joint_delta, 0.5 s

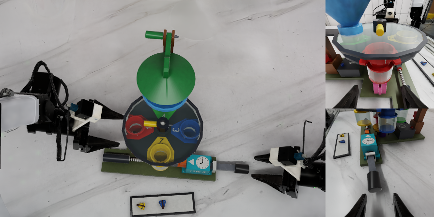R joints -23 95 27 -36 -65 -105, 201 -221 35, 25 88 -41, 96 -27 0, 39. L joints -5 112 53 -28 77 87, 282 113 74, -9 -97 -21, -100 10 0, 62. Camera -10 16 853, 41 -1 -91, -1 -100 1

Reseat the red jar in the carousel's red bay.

R614376539521471701516
